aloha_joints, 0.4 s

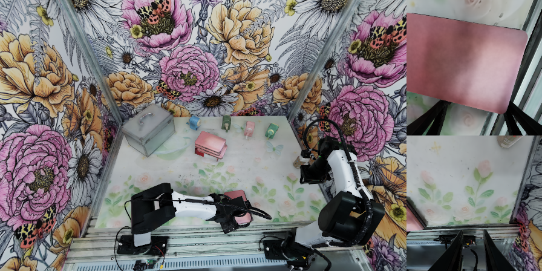R joints -20 87 78 -80 0 -22, 242 -393 151, 0 0 -100, 1 -100 0, 33. L joints -74 104 60 -25 -6 -4, 125 -59 15, 20 -29 -94, -93 -37 -8, 86. Camera -130 66 885, 64 0 -76, 3 -100 2
[-1.290, 1.814, 1.045, -0.444, -0.101, -0.062, 0.92, -0.349, 1.522, 1.353, -1.394, -0.007, -0.378, 0.35]

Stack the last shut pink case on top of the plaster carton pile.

[-1.290, 1.792, 1.055, -0.468, -0.103, -0.063, 0.75, -0.349, 1.522, 1.353, -1.394, -0.007, -0.378, 0.34]
